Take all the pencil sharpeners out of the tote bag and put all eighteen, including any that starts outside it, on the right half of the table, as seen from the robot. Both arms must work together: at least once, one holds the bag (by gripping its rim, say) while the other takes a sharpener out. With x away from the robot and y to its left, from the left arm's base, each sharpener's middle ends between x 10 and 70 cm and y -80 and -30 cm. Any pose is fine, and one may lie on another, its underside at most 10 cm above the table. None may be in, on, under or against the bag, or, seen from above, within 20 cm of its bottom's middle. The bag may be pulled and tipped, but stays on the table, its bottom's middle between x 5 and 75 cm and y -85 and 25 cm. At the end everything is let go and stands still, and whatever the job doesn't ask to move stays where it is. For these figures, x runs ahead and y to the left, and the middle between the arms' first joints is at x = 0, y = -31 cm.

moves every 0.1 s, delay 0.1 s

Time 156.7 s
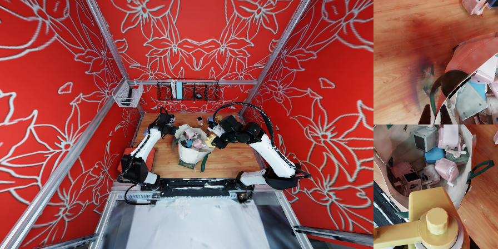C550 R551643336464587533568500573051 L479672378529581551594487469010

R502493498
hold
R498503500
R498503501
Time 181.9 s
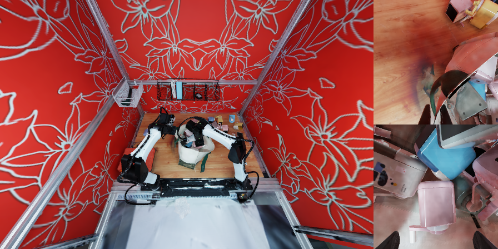C550 R529687365506598521480481596080 L479672378529581551594487469010

R505503498500498496500
R505503498500499496500
R505503497500500497500
R504504496
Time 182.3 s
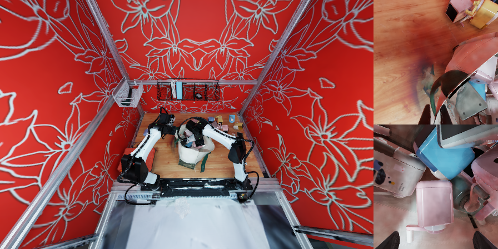C550 R530687365506597522477480595080 L479672378529581551594487469010

R503503497
hold
R501498500
R500498500
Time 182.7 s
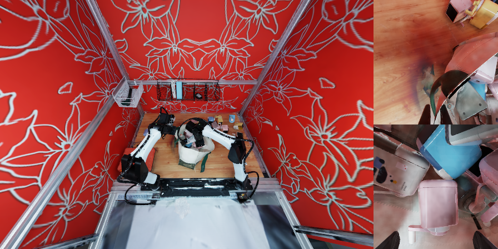C550 R530688365508597522477481595080 L479672378529581551594487469010

hold
hold
R500498500
R499498500
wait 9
R502508505498500498500
R504518508497500495500
R505527510496500495500
R506538509495499494500
R508541509496499495500
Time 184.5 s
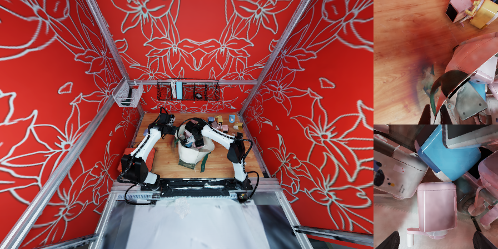C550 R530690365509597521477482596080 L479672378529581551594487469010

R509541509497499496500
R507531507498499497500
R504523507
R503517505
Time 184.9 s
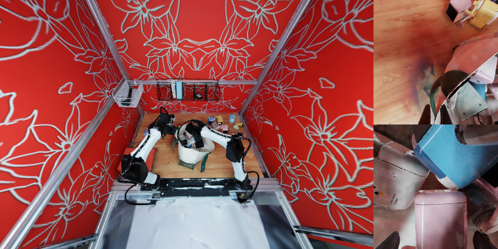C550 R531697366511597519477484596080 L479672378529581551594487469010

R505516504498499497500
R506516503497499497500
R507516502497499496500
R506515501497499496500
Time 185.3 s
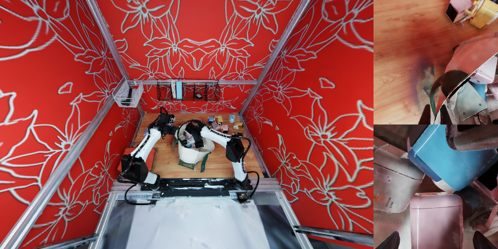C550 R531698367511597520476483596080 L479672378529581551594487469010

R504510500498499497500
R502504500
hold
hold
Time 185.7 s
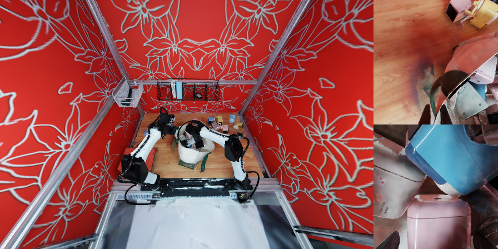C550 R532701368513597518475485596080 L479672378529581551594487469010

R501501500500501500460
R501501499499501500460
R500501500500501500460
R500501500500501501460
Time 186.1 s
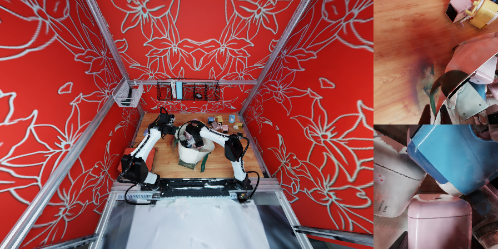C550 R532701368513597518474486596059 L479672378529581551594487469010

R500501500500501500460
R500501500500501500460
R495490495499500504490
R491479491498499508490
R484461483497498514490
R476442476495498521490
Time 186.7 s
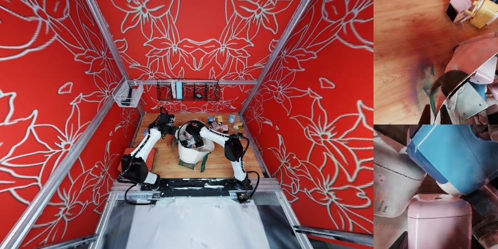C550 R532701368513597518474486596059 L479672378529581551594487469010

R473423468494501529490
R473408465493505534490
R484404460493511534490
R493408456492516532490
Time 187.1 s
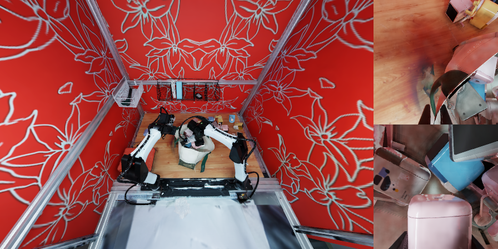C550 R528690363496599512479487597059 L479672378529581551594487469010

R508416457493523527490
R519421459494530524490
R531427462496536521490
R539433463497540519490
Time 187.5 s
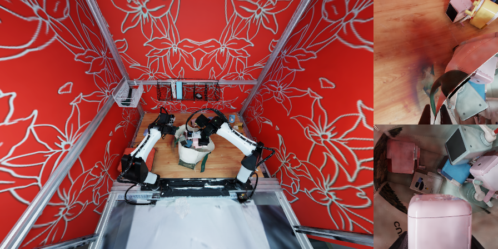C550 R531665350472595511506490599059 L479672378529581551594487469010

R544440466499543518490
R546444470501545518490
R543453476502541517490
R537460482503536517490
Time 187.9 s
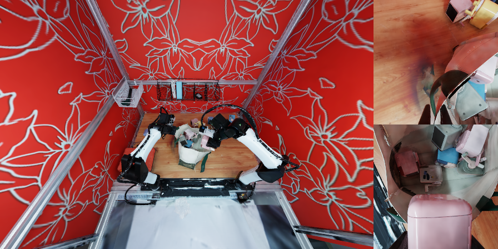C550 R544649339465591524546494589059 L479672378529581551594487469010

R523473490503524512490
R511482496502515509490
R503487501503508506490
R500488501504504505490
